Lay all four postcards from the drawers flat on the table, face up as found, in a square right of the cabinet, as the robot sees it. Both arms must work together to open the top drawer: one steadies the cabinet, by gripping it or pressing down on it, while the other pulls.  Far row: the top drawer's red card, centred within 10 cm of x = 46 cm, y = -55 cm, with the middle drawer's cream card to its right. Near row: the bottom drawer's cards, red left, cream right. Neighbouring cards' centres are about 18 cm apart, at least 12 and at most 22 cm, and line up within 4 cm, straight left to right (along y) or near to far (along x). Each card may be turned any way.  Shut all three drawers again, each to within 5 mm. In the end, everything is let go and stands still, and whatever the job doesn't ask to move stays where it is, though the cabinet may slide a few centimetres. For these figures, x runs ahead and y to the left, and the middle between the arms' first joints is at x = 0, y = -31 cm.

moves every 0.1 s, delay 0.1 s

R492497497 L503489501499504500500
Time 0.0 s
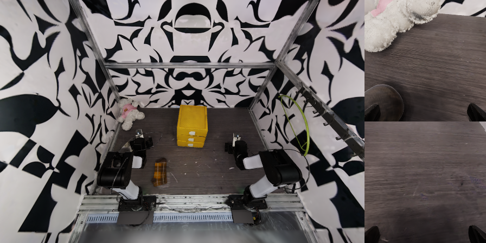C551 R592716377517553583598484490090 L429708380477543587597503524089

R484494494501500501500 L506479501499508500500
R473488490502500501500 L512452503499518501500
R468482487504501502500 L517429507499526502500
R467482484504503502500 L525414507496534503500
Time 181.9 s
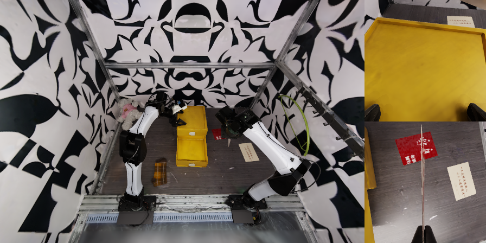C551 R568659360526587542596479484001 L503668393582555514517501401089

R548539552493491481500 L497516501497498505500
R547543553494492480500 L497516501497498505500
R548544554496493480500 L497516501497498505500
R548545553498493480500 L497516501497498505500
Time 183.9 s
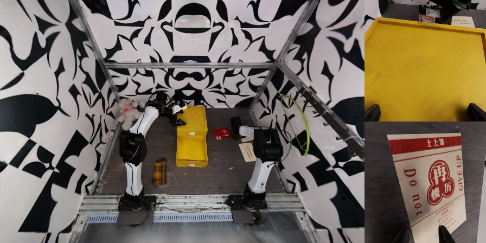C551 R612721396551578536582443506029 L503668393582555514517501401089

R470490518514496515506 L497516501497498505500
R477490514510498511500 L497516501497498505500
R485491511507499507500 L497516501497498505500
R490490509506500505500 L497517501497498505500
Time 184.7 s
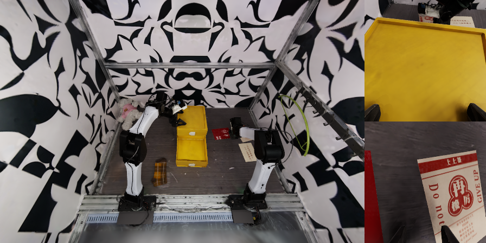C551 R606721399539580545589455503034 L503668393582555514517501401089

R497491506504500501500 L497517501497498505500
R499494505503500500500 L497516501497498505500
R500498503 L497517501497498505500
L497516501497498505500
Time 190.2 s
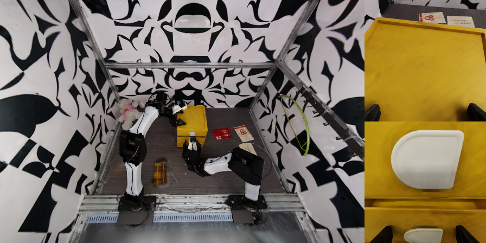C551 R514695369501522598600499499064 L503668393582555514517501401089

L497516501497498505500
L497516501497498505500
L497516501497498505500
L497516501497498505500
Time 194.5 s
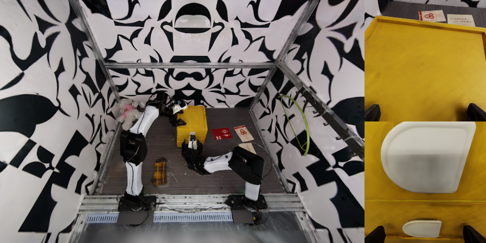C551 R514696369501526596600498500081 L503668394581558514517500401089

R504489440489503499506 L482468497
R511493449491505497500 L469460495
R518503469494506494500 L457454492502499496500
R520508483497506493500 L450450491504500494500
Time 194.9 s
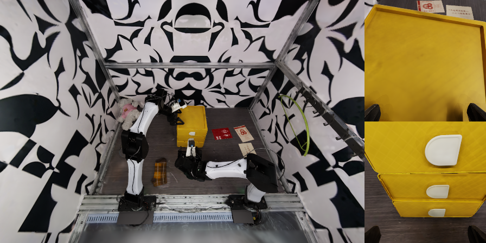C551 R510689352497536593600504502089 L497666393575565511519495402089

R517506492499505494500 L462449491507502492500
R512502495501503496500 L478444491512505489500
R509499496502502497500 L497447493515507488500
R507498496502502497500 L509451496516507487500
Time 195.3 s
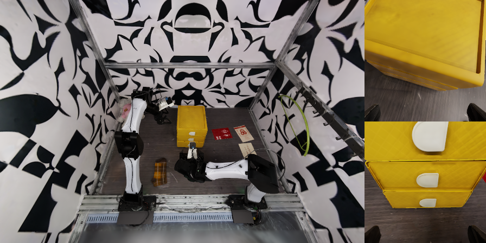C551 R513691350501539592600501499089 L479664391571570509525487404089

R506498496502502497500 L514454500516506487500
R504499497 L514454504517505486500
R502498499 L515454505517505486500
L515453506518504486500
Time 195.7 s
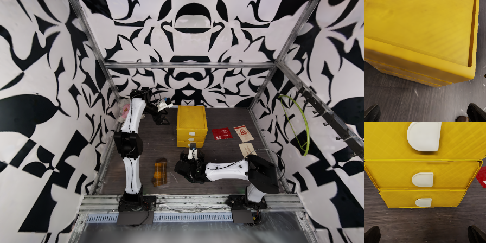C551 R514691349503538593600498497089 L478664389571570507523487404089

L515456505516504486500
L513462503513504488500
L511466501511503490500
L508473499508503492500
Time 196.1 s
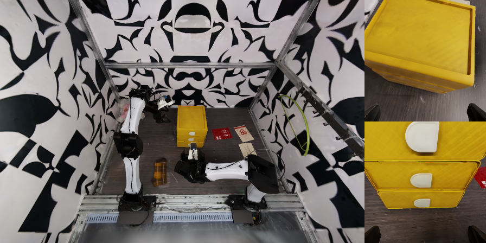C551 R515691349504537593600497497089 L480658391575565512520494402089

L506484497504502494500
L504494499501501496500
L502501500
L501505500
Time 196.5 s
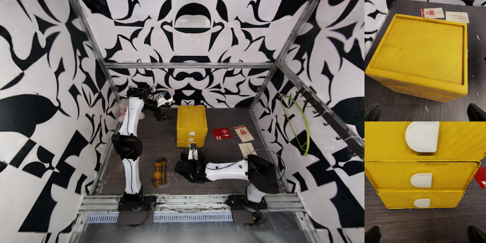C551 R515691349504537593600497497089 L482651391579559515518500402089

L500505500
L499504499
L499503500
L500502499
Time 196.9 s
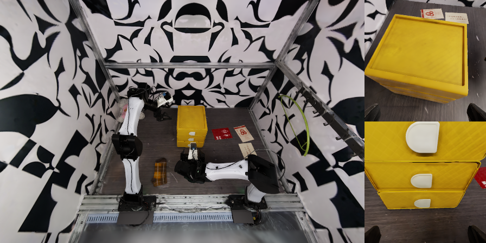C551 R515691349504537593600498497089 L482652391579559514518499402089

L500501500
hold
hold
hold
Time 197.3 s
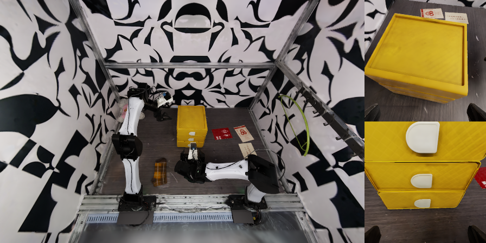C551 R515691349504537593600498497089 L482652391579559514518499402089

hold
hold
hold
hold
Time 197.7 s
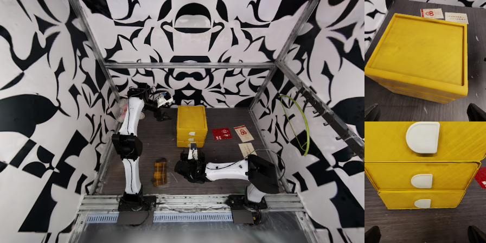C551 R515691349504537593600498497089 L482652391579559514518498402089

hold
hold
hold
hold
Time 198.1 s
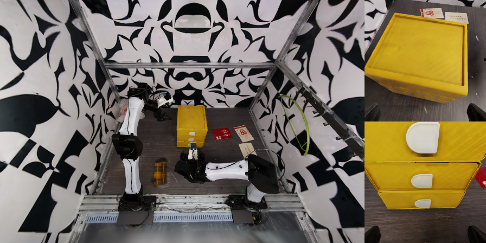C551 R514691349504537593600498497089 L482652391579559514518499402089

done
